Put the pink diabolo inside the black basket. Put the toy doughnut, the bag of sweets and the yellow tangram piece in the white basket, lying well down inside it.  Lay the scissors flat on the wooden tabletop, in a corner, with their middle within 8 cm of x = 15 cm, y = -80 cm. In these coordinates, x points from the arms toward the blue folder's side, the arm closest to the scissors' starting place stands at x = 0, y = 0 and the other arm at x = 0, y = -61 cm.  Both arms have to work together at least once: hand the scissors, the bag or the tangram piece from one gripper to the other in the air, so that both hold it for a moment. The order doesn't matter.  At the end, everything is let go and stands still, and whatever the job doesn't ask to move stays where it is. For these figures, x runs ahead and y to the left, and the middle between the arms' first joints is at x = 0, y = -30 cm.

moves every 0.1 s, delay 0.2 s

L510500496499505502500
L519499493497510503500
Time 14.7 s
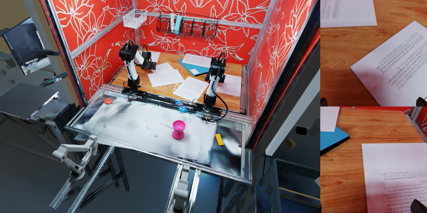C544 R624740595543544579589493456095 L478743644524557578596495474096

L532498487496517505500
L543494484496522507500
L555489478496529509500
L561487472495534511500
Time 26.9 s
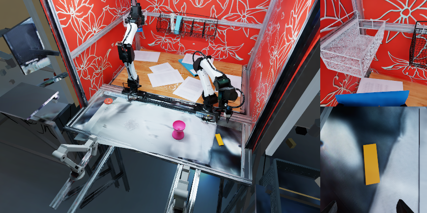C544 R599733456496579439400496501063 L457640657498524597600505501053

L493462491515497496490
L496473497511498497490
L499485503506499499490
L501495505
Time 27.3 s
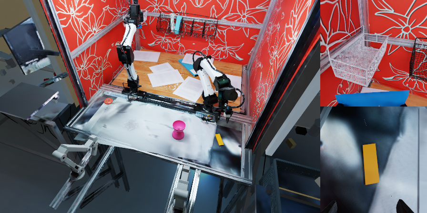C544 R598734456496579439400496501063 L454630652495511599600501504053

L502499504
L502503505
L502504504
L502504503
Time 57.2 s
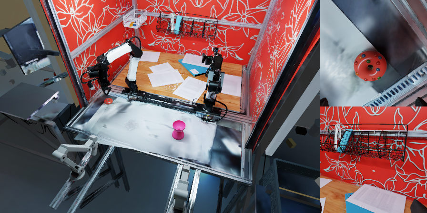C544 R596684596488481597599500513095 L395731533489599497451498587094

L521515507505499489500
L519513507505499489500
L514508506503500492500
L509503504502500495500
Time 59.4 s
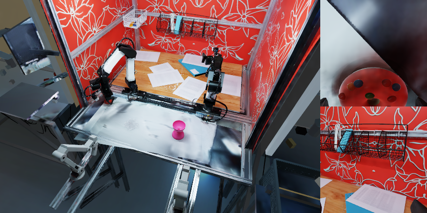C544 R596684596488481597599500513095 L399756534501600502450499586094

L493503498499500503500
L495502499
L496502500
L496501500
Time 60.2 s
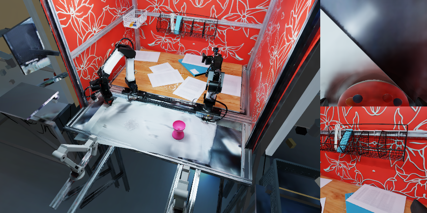C544 R596684596488481597599500513095 L397757533499600500450499587094

hold
hold
L500500501500500500460
L500500501500500500460
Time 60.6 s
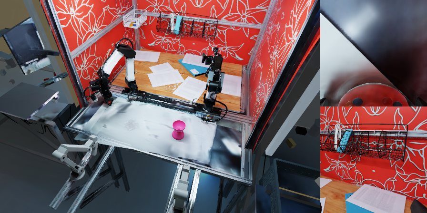C544 R596684596488481597599500513095 L397758533498600500450499587094

L500500501500500500460
L500500501500500500460
L500499501500500500460
L500499501500500500460
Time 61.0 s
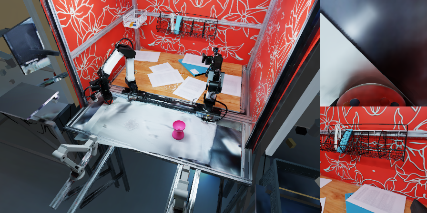C544 R596684596488481597599500513095 L397758533498600500450499587064

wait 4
R489503499499495499500 L500497500
R478506498499490498500 L500494500
R463511495497482497500 L501488500
R451515493496477496500 L500482500
R438522487495470495500 L498472499
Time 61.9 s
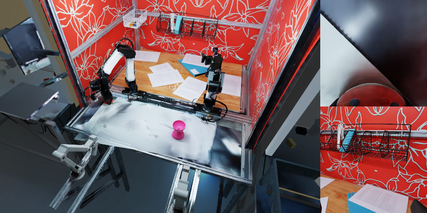C544 R594684595483481597599500517095 L397758533499600500450499587064

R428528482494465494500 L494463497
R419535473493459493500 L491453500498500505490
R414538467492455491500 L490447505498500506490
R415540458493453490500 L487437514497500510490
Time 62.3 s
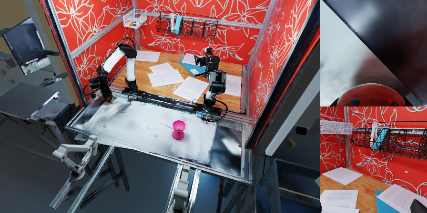C544 R575687592455484588589498546095 L397751533499600500450499587064

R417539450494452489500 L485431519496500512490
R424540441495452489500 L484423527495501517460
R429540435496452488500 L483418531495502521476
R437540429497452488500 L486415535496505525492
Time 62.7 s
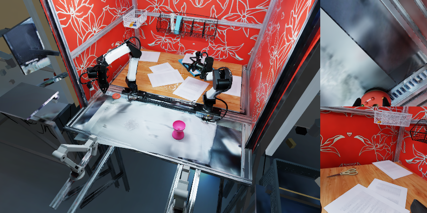C544 R548695580418493557557495582095 L392733538487599496453497588017

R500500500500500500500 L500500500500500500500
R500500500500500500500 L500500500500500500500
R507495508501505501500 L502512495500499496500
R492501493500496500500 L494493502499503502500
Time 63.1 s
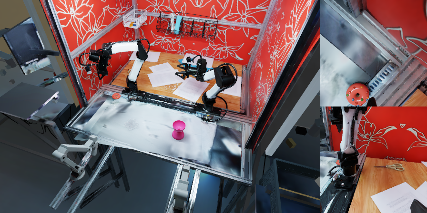C544 R533702567404501528528494596095 L388716546470595494458492590000

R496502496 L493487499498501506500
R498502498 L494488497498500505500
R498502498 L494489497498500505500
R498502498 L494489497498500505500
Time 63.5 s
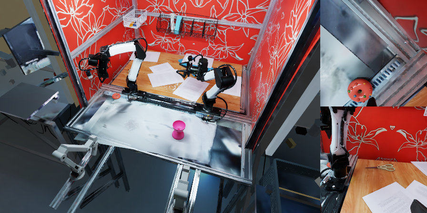C544 R534701568405500530530494595095 L389720546476597496458493590000

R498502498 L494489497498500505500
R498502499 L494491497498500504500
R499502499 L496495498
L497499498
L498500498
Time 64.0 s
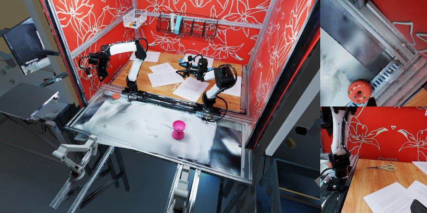C544 R533701568404500529529494595095 L388717546473596495458493590000

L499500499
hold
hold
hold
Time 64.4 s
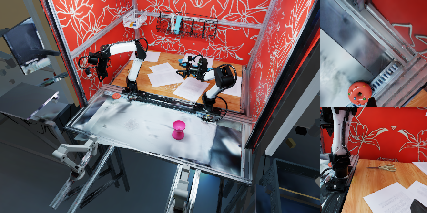C544 R533701568404500529529494595095 L388717546472596494458493590000

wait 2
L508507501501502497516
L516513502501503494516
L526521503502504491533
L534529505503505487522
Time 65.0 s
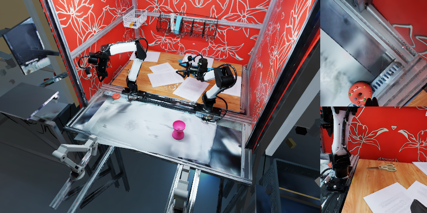C544 R533701568404500529529494595095 L388717546472596494458494591009

L540533506503505485534
L542534507503506484523
L543533508504506484533
L543532507504506483522
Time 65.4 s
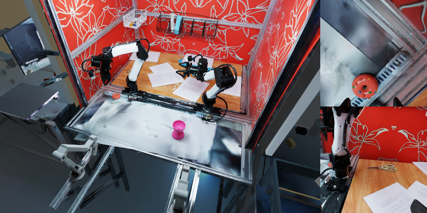C544 R533701568404500529529494595095 L395723546479598495462496592053

L540529506504505484527
L538527507503505485516
L528519505503504488509
L521513504502503491500
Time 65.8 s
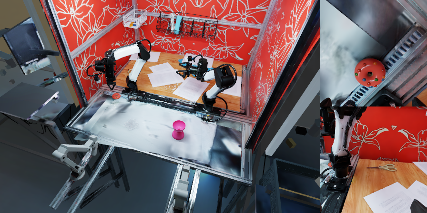C544 R533701568404500529529494595095 L405731548490599498466499594091

L514508503502501493500
L513508502502500494500
L513508503502500494500
L513508503502500494500
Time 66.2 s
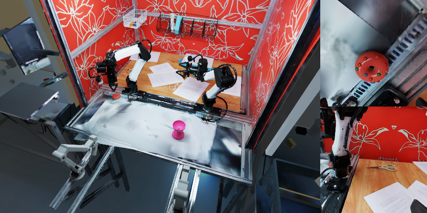C544 R533701568404500529529494596095 L408733548493600498468499595095

L511506502502500495500
L507503501501500496500
L504502501
L503502501
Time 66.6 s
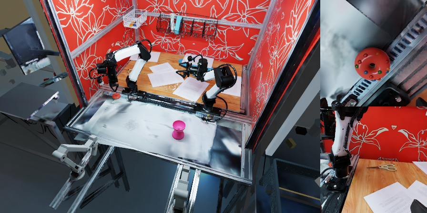C544 R533701568404500529529494596095 L410734549496600499468500595095

L502501501
hold
hold
hold
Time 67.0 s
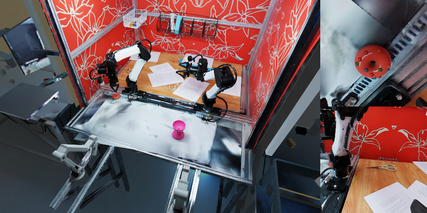C544 R533701568404500529529494596095 L411735549498600500468500595095

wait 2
L499506500
L498513499
L496524499
L493531498500499502500
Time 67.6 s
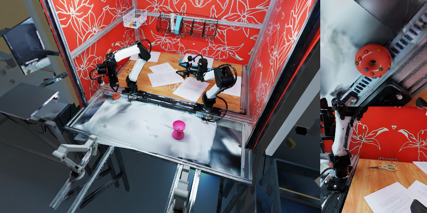C544 R533701568404500529529494596095 L412736549499600500468500595095

L490534497500499503500
L487535496500499505500
L486531496499499506500
L486527496499499507500
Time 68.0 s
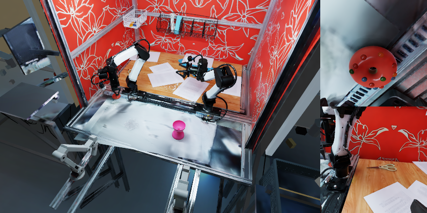C544 R533701568404500529529494596095 L413746550503600501468500595095

L485521497499500507500
L486517497499500506500
L488512497499499505500
L490509498500499505500
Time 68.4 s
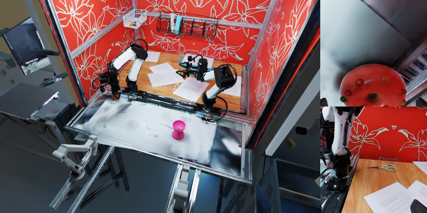C544 R533701568404500529529494596095 L413755549502600501468500595095

L491505499500499504500
L493503499500500503500
L494501500
L495501500
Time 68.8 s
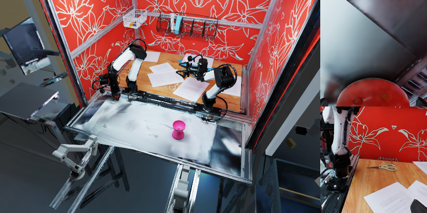C544 R533701568404500529529494596095 L411757549500600500468500595095

L496500500
L496500500
L497500501
L498500501
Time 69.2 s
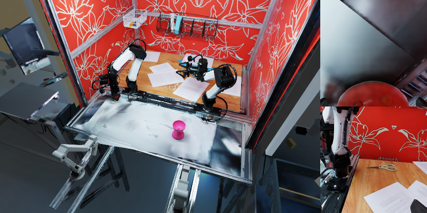C544 R533701568404500529529494596095 L410758548499600500468500595095

hold
hold
L500500501501500501460
L500500501501500501460
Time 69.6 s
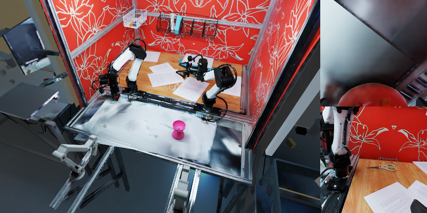C544 R533701568404500529529494596095 L410758548498600500468499595095

L500500500500500500460
L500500499500499500460
L500500499500499500460
L500500500500500500460
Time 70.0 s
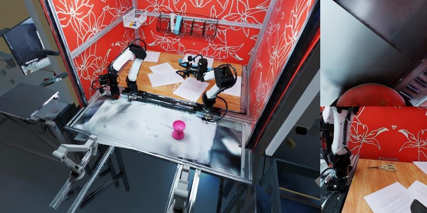C544 R533701568404500529529494596095 L410758549498600500468499595064

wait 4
R494503492500495499500 L500497500
R488506485500490498500 L500494500
R481510472500483496500 L500488500
R477513464500478495500 L500482500
R474516453501472494500 L498472500
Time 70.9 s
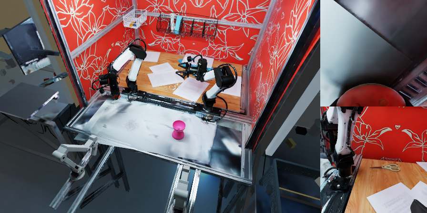C544 R531703565402501522522495597095 L410758549499600501468499595064

R472518446502468493500 L495465499
R471520437503463492500 L494458505500505503490
R472519431504460492500 L494454512501509503490
R477520427505458493500 L493449525503518505490
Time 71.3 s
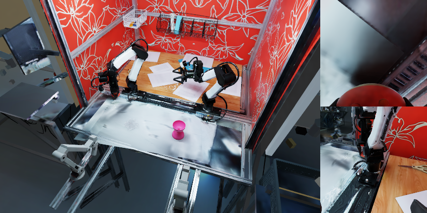C544 R523709551400507496496496600095 L409751548497600500468499595064

R483522425504458493500 L491446534504525506490
R492524424504458493500 L492443545506533509490
R498523423504458493500 L493441553507538511490
R507522423504458494500 L497439559509541514490
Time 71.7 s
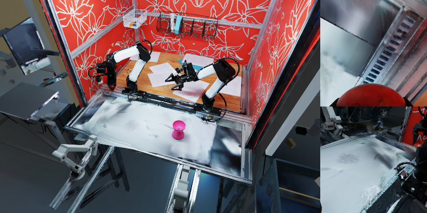C544 R513716528412517455454494589095 L405736555489599503486496599064

R514522422503458494500 L500437562510542515490
R523521423503458494500 L502436564511541517490
R529520424503458494500 L502435566512540518490
R532518431504461495500 L502434568515537519490
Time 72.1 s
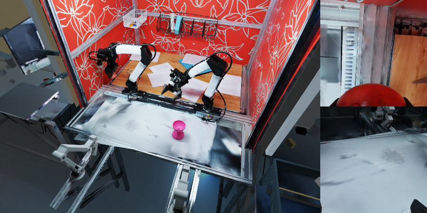C544 R512724504442527423420495559095 L403718573479596518530489595064

R534517437505463495500 L501433569517535520490
R532514448505468495500 L500432572519532520490
R529512456504472495500 L498430576521530520490
R526510467503478495500 L498428579523526519490
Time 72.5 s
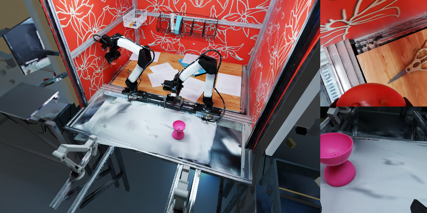C544 R521732479484534407401496515095 L405696596474586543570487570064

R524508473503481495500 L498427581525524518490
R517503484502488495500 L503426583527521516490
R511499492501493496500 L508423583528519514490
R507497498500497496500 L515422583529517512490
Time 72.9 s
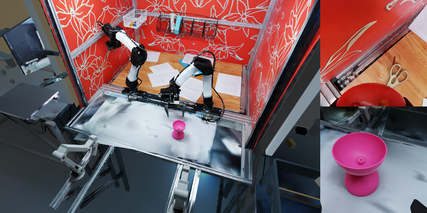C544 R527736469505538408400497494095 L406681620479575563589487544064

R506496499499499495500 L520422583529517510490
R506496499499499495500 L528425581529517509490
R506496499499499495500 L533424579530517508490
R505496499499499495500 L541425575530518509490
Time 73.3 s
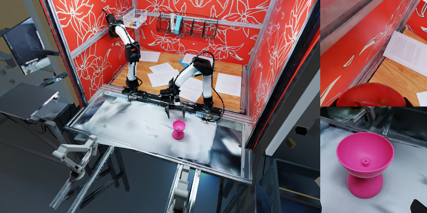C544 R527736469506539408400496492095 L412667641488561578596487525064

R505497499499499496500 L545425571530518509490
R504498499499500497500 L544429567529516509490
R503499499 L540434563527514509490
L531444560523510507490
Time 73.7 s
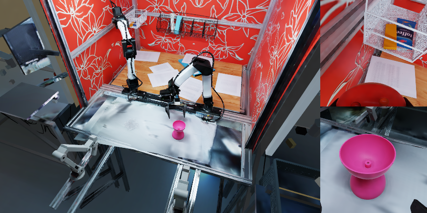C544 R528735469508539408400500491095 L427653667504543590600490500064

L523451557520507506490
L514462552516503505490
L508470548513501504490
L504479540510500504490
